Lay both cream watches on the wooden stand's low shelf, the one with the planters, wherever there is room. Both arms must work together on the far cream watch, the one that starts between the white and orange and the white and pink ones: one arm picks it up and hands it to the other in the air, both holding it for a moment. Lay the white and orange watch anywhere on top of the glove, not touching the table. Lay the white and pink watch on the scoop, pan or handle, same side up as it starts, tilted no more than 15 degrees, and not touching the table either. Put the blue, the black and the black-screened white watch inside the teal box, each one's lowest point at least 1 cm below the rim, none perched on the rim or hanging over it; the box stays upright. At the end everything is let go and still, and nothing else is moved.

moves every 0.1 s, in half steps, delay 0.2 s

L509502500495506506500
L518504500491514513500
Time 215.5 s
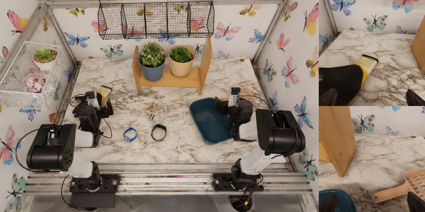C557 R578696389492529595600502508089 L423692383493528596600495509090

L529504501485522521491
L540496505484530528491
L546492508481534533490
L548496507477538536495
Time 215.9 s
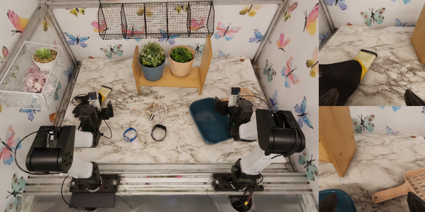C557 R578696389492529595600502508089 L425695382497535594600502502082

L548504502474538538492
L547510500473540540495
L547510497471540539492
L545510496472540537495
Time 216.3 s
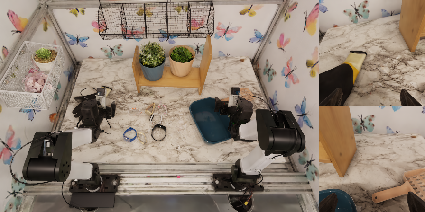C557 R578696389492529595600502508089 L431694383505543590598516487074

L543504495474540538493
L544504493474540538495
L542506492474540538492
L540508491472540537495
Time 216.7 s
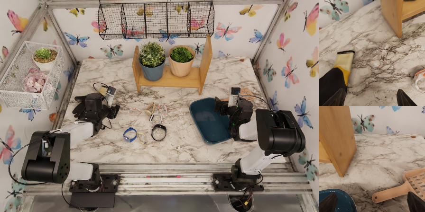C557 R578696389492529595600502508089 L438696383512557581589529466065

L538516492469538538493
L537518490469538538495
L535516489469538538492
L531514487471538539495
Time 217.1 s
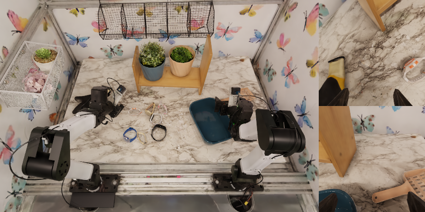C557 R578696389492529595600502508089 L444696383516569571575538446056

L531512489471536539493
L529514488471536539495
L529514488470536541492
L526514484470536541494
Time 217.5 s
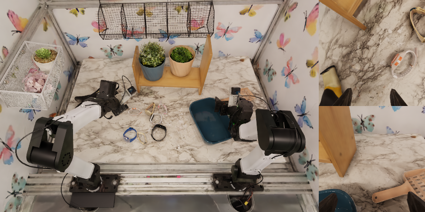C557 R578696389492529595600502508089 L451698383516580558556541428048

L526512484470536541492
L524512483471534539495
L513510484477526531500
L509508482479522528495
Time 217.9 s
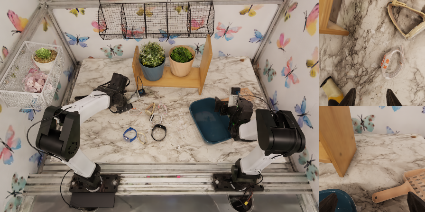C557 R578696389492529595600502508089 L458700382510590543532538413037

L505506482481518524495
L510502489484518523500
L507502490486516518500
L507502490486516518500
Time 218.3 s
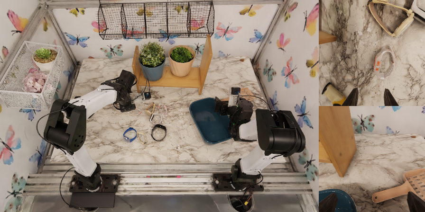C557 R578696389492529595600502508089 L460701381504594535519534408033

L507502490486516518500
L511502492486516518500
L506500492488512514500
L500500491492508512500
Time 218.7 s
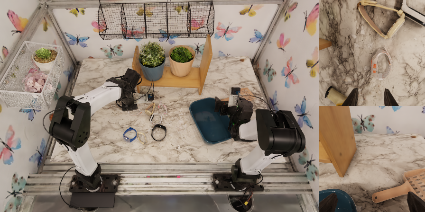C557 R578696389492529595600502508089 L462701381500595530510530405033

L496498491494504508500
L496498494495502506500
L498498495495502504500
L499498497495502504500
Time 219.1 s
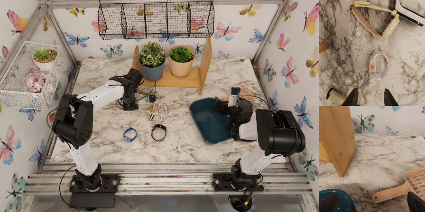C557 R578696389492529595600502508089 L462702380498596528508529404033

hold
hold
hold
hold
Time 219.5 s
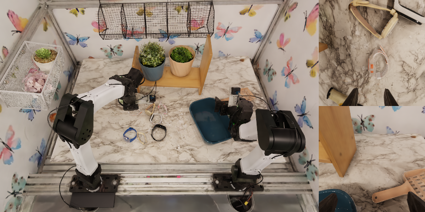C557 R578696389492529595600502508089 L462701380497596527507527404033

hold
hold
hold
L502522510503502499495
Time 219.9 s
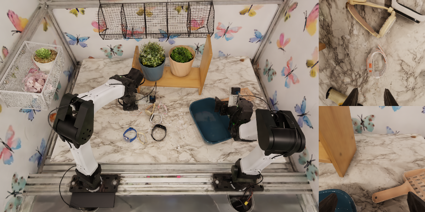C557 R578696389492529595600502508089 L462701380496596526506526404033

L502544519502502501495
L502564523502502501495
L495574522
L494566517
L494552517
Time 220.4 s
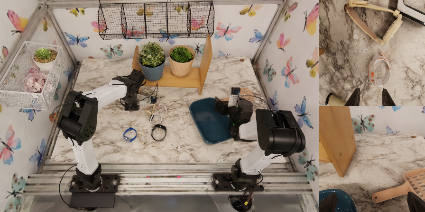C557 R578696389492529595600502508089 L463709382496597526504526403027

L493538514
L489534512
L487530507
L487528504
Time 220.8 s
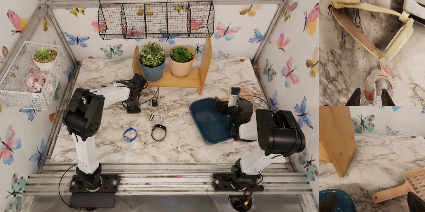C557 R578696389492529595600502508089 L464714384496596527503527404027

L486526502
L486522502
L485520499
L486516497
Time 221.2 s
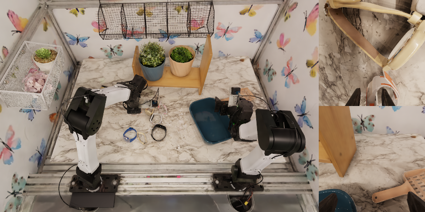C557 R578696389492529595600502508089 L464717385496596528503528404027

L487514495498496499495
L487514495498496499495
L485514494498496499492
L488512496498498499492
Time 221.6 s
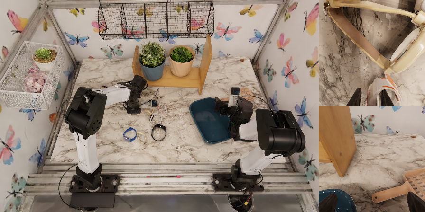C557 R578696389492529595600502508089 L464717385497596528503528404023

L494506499500498500492
L499502502500500500493
L500500500500500500494
L501500498500500500495
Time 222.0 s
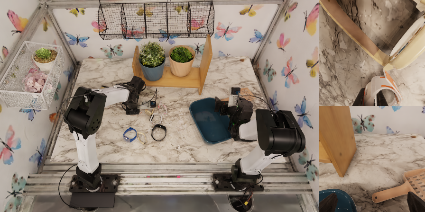C557 R578696389492529595600502508089 L462719385496596527505528404013

L501502498500500500495
L501502498500500500495
L501482498500500500506
L501462498
